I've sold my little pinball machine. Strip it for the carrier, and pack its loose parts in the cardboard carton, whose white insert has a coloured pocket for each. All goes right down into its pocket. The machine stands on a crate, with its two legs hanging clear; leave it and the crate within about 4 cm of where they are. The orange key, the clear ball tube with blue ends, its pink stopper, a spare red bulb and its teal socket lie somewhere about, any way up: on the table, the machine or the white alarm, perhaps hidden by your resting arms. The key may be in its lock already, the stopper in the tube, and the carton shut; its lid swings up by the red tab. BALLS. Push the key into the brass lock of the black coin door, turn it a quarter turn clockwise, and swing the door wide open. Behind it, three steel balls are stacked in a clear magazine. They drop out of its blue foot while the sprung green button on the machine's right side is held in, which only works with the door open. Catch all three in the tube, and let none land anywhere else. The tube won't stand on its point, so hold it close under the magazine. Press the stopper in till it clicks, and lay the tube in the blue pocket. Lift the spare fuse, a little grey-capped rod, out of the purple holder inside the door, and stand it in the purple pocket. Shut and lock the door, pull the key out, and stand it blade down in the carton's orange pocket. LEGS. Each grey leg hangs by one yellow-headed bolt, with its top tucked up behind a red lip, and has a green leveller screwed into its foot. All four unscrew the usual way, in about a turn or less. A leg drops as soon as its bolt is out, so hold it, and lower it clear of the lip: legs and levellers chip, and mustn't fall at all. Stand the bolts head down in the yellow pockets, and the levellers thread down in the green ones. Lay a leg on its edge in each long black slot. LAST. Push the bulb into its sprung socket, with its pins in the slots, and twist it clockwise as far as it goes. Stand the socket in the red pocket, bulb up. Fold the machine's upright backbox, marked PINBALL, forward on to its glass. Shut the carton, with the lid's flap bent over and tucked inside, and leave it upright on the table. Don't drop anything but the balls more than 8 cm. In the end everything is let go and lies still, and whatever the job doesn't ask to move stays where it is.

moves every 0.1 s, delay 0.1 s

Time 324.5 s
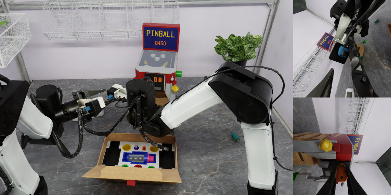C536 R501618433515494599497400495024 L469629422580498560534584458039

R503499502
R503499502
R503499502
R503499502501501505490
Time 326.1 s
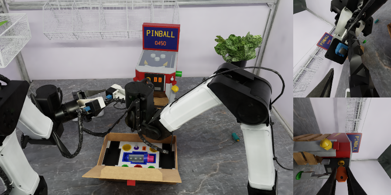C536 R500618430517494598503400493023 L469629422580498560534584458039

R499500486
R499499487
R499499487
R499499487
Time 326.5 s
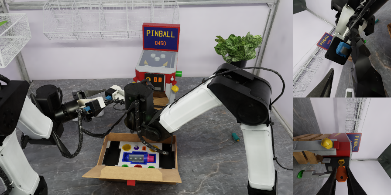C536 R500619429517494598503400493023 L469629422580498560534584458039

R499498490
R500494494
R502494498
R501497499
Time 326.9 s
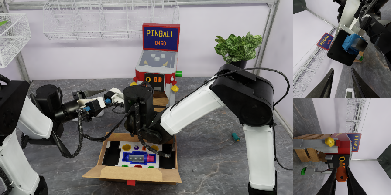C536 R500618426516494599504400493023 L469629422580498560534584458039

hold
hold
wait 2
R504507491492499501490
R510513482485499501490
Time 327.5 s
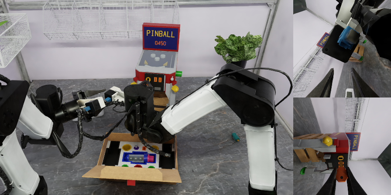C536 R500618426516495599504400494023 L469629422580498560534584458039

R515516474479499502490
R517518472476499503490
R518527471472499502490
R521534468469499500490
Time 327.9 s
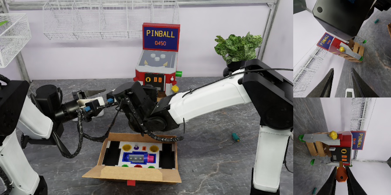C536 R503620419514511598509401510023 L469629422580498560534584458039

R522535467468499499490
R521531468468500500490
R518527473469500501490
R514523477470501502490
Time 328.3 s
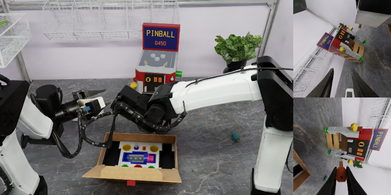C536 R507629410512539592509408538023 L469629422580498560534584458039

R509521479471500502490
R505519481471500502490
R503519484471500503490
R500519485471499502490
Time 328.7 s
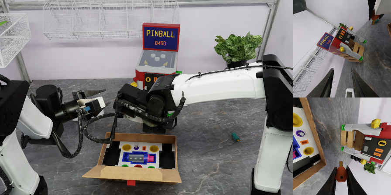C536 R509635404510562578511421561023 L469629422580498560534584458039

R496522486470499502490
R493524487470498501490
R489527489469497500490
R488528490469496499490
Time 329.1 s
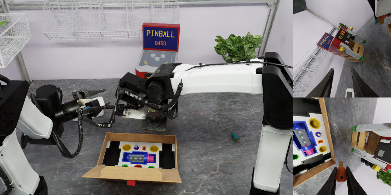C536 R507638401506580560516440578023 L469629422580498560534584458039

R485527491469495500490
R483525492469495500490
R482524493469495500490
R481524493468495501490
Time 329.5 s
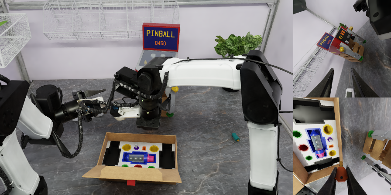C536 R502645401502593537516463591023 L469629422580498560534584458039

R489527491474495500490
R496527489480496500490
R500524488486496500490
R501522491489496499490
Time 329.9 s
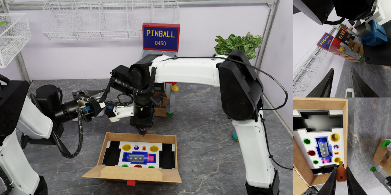C536 R497650401499598519515481597023 L469629422580498560534584458039

R502523495491497499490
R501522497492498499490
R502523498492498499490
R502523498492498498490
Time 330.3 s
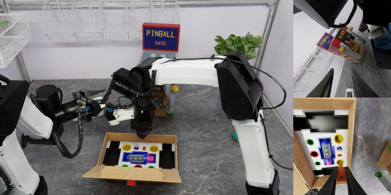C536 R496653399497599515514486598023 L469629422580498560534584458039

R502523498492498498490
R503520498493498498490
R503517497494498498490
R504514497494499498490
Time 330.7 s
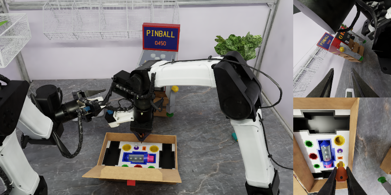C536 R496655399496599513514488598023 L469629422580498560534584458039

R504513497494499497490
R504513497494499497490
R505513497495499497490
R505511497495499497490
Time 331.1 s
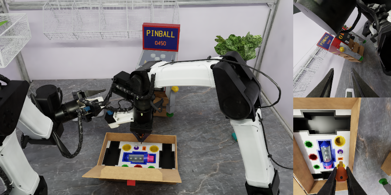C536 R496657399496599511513489599023 L469629422580498560534584458039

R504507497497499498490
R503503497
R502501498
R502501499
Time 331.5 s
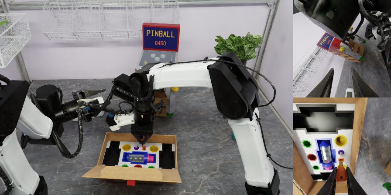C536 R496659399497600509513492599023 L469629422580498560534584458039

hold
hold
hold
hold
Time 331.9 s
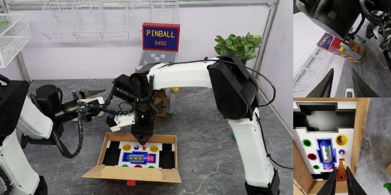C536 R497659398498600508512492599023 L469629422580498560534584458039

hold
R500501501
R500502502
R500503502499501499490
R500504502
R499503502
R498499502
R497497502
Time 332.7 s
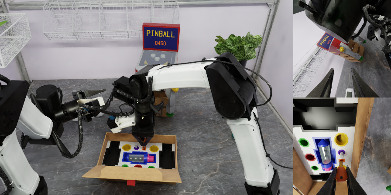C536 R498661399499600507513493599023 L469629422580498560534584458039

R497497502
R497497502
R497497502
R497497502
R497497502
R498498501
hold
